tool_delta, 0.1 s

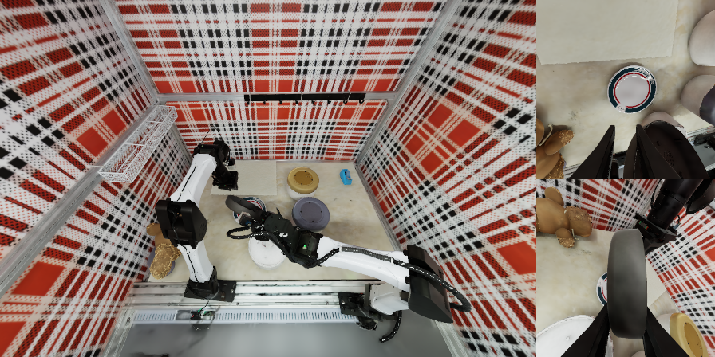R -55 567 283, -61 40 69, 45 -54 71, 36. L -167 603 441, 21 97 8, 97 -20 -9, 29. Camera 796, 0 77 64, 100 1 0

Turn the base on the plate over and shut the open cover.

R523504463499510551464 L495502499498494497501
